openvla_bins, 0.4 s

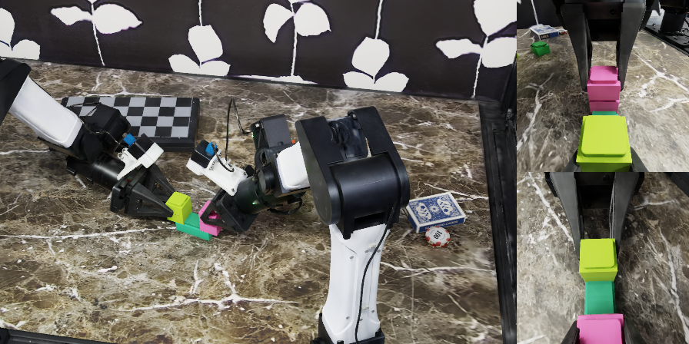R -77 66 1240, -69 29 67, 42 -59 69, 31. L -151 56 1275, 88 45 -13, -41 60 -69, 31. Camera 937, 0 -74 -67

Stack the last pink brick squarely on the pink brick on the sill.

131 141 131 118 132 125 0 128 128 128 128 128 128 0
